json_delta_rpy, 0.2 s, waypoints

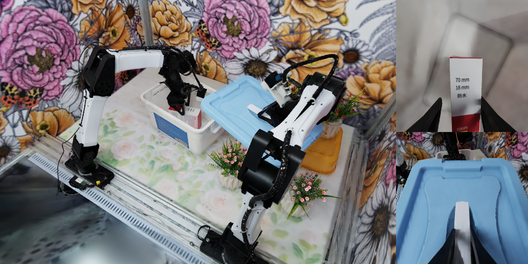R 327 -218 288, 22 78 -59, 96 -28 -2, 23. L 392 120 107, 6 -26 -96, -97 -23 0, 59. Camera -265 -341 810, 59 35 -73, 51 -86 0

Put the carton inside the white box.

{"right": {"position": {"x": -0.1, "y": -0.1, "z": -0.3}, "rotation": {"roll": -0.2, "pitch": 0.3, "yaw": -0.3}, "grip": 0.00}, "left": {"position": {"x": -3.2, "y": 0.9, "z": 58.6}, "rotation": {"roll": 0.3, "pitch": 0.5, "yaw": 0.3}, "grip": 0.63}}
